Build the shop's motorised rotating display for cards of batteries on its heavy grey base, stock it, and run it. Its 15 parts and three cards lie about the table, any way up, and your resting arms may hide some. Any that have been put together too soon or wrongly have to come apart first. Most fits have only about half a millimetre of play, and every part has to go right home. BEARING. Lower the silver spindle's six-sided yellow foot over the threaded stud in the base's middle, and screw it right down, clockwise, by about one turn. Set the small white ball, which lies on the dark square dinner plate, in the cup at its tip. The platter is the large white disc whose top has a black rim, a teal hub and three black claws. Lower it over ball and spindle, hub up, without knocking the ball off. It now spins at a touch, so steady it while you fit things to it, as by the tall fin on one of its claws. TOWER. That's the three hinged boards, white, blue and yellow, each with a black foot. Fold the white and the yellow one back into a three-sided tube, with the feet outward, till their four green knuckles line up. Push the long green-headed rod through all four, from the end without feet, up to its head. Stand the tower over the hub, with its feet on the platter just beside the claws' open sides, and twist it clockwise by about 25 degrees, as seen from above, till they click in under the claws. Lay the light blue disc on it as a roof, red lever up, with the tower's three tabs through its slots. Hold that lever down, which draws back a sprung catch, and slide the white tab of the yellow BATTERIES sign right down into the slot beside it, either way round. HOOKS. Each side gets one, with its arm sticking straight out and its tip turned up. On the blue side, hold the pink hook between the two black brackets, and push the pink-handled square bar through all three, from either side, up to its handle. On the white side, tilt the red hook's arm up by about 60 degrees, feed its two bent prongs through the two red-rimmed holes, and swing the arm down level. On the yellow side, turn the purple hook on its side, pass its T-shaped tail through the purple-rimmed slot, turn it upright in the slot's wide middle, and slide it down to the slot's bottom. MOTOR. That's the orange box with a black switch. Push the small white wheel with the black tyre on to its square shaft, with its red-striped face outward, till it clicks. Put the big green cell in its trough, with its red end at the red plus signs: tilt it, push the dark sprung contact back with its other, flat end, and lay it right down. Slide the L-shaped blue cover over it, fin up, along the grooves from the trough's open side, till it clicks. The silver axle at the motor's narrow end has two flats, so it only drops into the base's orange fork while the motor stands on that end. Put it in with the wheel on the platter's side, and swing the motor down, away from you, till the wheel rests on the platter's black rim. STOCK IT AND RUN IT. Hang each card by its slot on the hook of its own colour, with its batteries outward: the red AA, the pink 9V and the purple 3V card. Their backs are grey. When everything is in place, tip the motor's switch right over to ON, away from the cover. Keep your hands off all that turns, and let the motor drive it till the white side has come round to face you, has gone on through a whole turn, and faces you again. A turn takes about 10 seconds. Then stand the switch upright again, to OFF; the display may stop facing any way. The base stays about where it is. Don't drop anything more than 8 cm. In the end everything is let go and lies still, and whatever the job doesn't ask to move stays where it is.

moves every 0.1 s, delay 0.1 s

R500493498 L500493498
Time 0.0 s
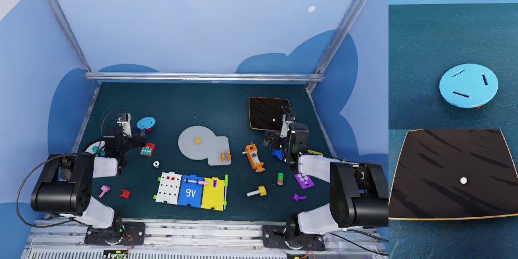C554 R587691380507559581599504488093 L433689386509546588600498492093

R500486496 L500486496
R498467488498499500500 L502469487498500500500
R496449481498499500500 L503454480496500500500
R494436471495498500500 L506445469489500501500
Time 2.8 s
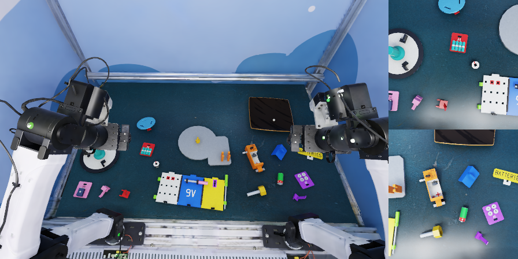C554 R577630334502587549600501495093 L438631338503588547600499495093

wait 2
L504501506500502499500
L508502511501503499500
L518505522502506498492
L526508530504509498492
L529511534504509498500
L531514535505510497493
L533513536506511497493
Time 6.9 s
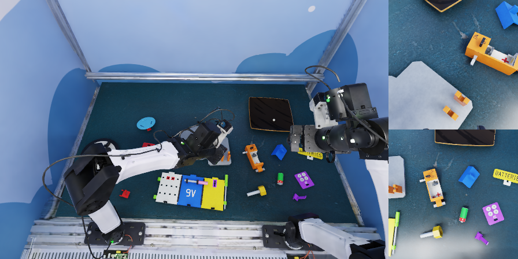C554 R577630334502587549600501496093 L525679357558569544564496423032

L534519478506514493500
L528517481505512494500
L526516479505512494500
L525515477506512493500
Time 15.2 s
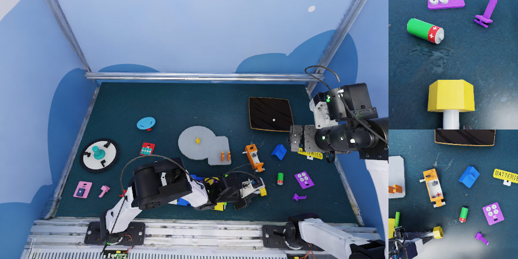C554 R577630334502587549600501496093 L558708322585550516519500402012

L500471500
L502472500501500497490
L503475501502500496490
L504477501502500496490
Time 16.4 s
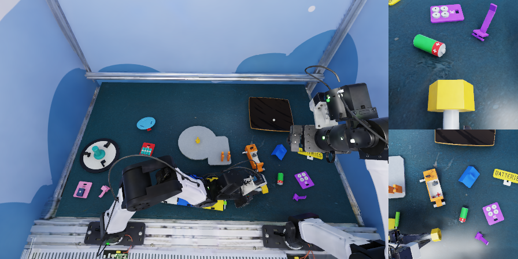C554 R577630334502587549600501496093 L558701322585550516519500402012

hold
L498497504497497499490
L495494509494495499490
L487485516485488499490
L478478523476481500490
L470473529467475500490
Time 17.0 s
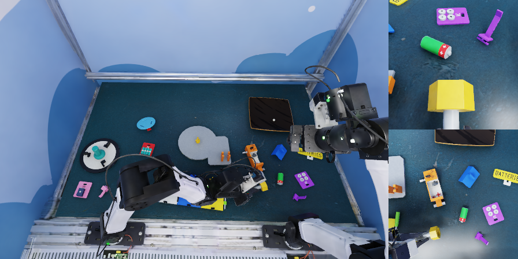C554 R577630334502587549600501496093 L556697325585550518524494403012

L466475530461472501490
L463483529456470503490
L460490527453470504490
L459500523451470505490
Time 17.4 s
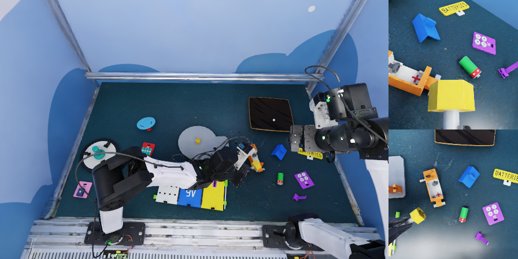C554 R577630334502587549600501496093 L548683338581553525549465420012

L458506521451470505490
L459511518451471505490
L460512515452472505490
L461510513454473504490
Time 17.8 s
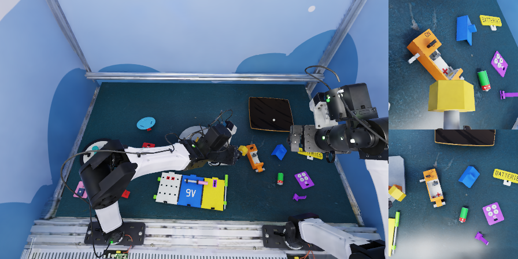C554 R577630334502587549600501496093 L538680350572565524568439459012

L463509512456474503490
L464511511456474503490
L464513510455474504490
L464518510453473504490
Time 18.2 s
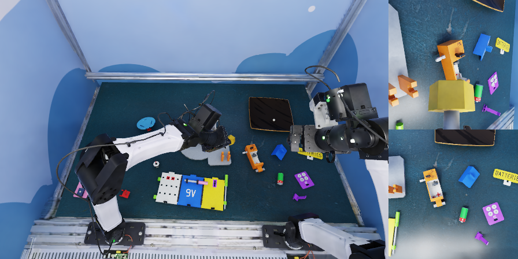C554 R577630334502587549600501496093 L528675360568571520572431501012

L463524509450473504490
L461531508448472504490
L461533508446471504490
L463535507447471504490
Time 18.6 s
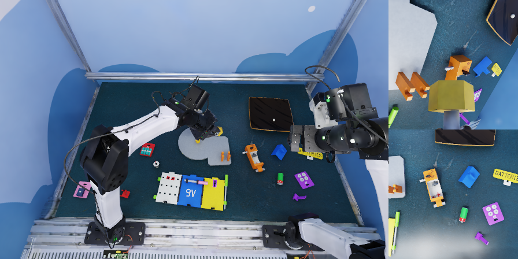C554 R577630334502587549600501496093 L519675370564576511565438545012

L465535505447472503490
L468535500450474502490
L471533496452476502490
L476530492458480502490
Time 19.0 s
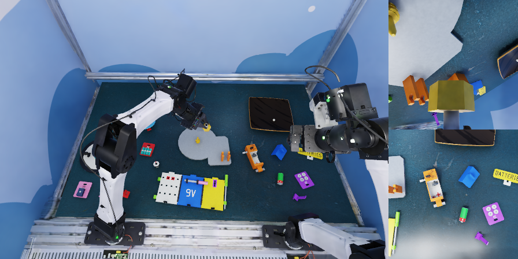C554 R577630334502587549600501496093 L509680380563578500546462580012

L481526490462483501490
L486522486468487501490
L490520483473490501490
L494518481478494502490
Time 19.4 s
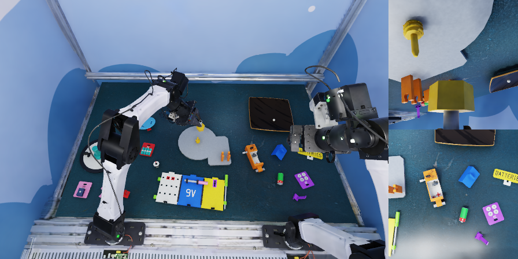C554 R577630334502587549600501496093 L504683384564577493532481593012

L496517481481496502490
L497516482483497502490
L497517482484498502490
L496517483484498502490
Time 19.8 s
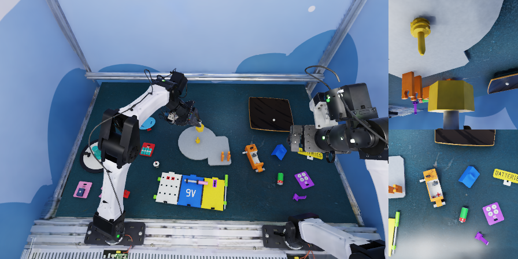C554 R577630334502587549600501496093 L504683384564576492530485594012

L496517483485499502490
L496515484486499502490
L496510487490499502490
L497503492494499501490
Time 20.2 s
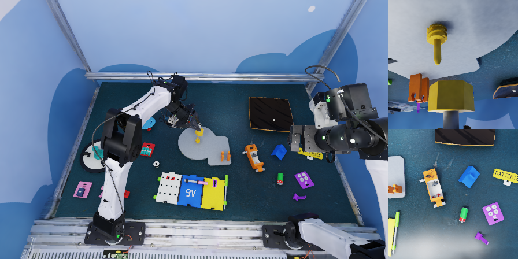C554 R577630334502587549600501496093 L503687381563576485529495595012

L498500496
L499500498
hold
hold
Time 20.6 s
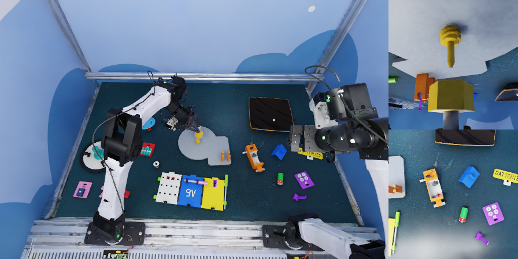C554 R577630334502587549600501496093 L503688379563576482528499596012

hold
L500501500
L499502500
L499505500
L498508501500499501490
L498509501
L498509502
L499508503
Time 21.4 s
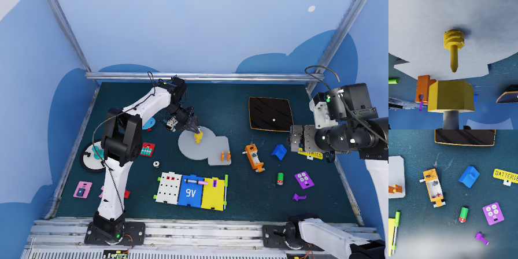C554 R577630334502587549600501496093 L502689379563576482528500596012

L499507503
L500508503
L500510502
L500514501
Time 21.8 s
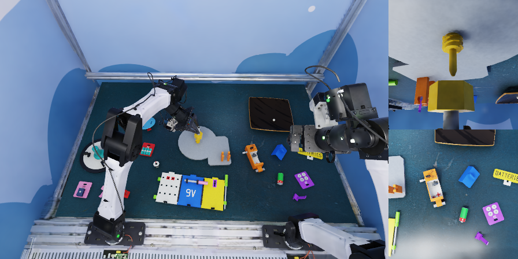C554 R577630334502587549600501496093 L502690379563576482528499596012

L500516502
L500517502
L501517502
L501518502
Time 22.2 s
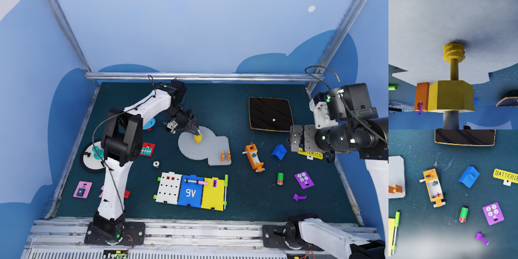C554 R577630334502587549600501496093 L502692379563576482528500596012

L501518502
L501515502
L501513502
L501513502
